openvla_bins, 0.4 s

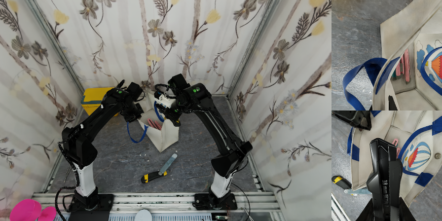R 17 18 738, -36 33 87, 54 -69 48, 32. L -157 45 852, 13 44 89, 87 -49 11, 12. Camera 892, 1 -63 -78

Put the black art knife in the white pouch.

102 101 151 121 127 165 0 128 128 128 128 128 128 0
